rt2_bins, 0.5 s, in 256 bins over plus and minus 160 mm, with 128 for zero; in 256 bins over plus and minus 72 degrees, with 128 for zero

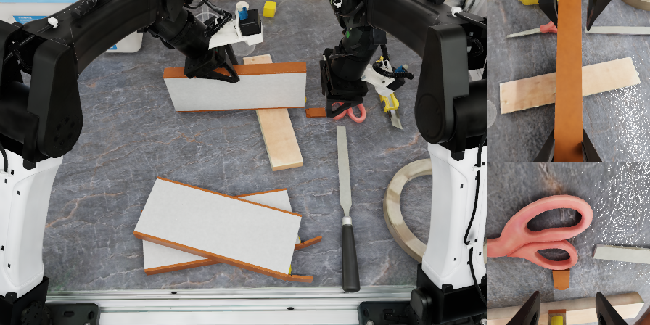R 411 -195 48, -5 15 -99, -100 -4 4, 52. L 425 -5 115, -1 -64 -77, -100 3 -1, 22. Camera -119 -8 727, 50 -2 -87, -1 -100 2

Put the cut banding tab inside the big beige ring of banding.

0 128 128 128 128 127 128 114 128 128 128 128 128 128 255
